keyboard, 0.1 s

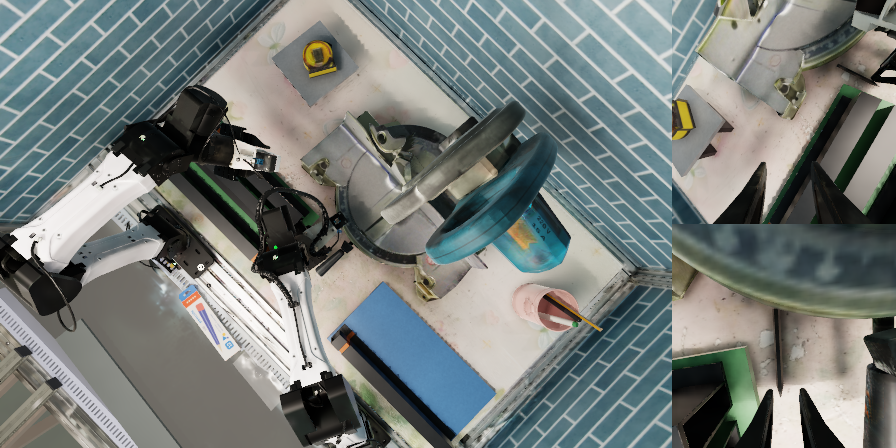R -53 869 4, 25 95 20, 60 1 -80, 23. L -157 740 174, 60 80 6, -22 24 -95, 40. Camera 909, 0 100 5, 100 0 0

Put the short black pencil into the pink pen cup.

R> a1 f3 w3 q1 L> x1
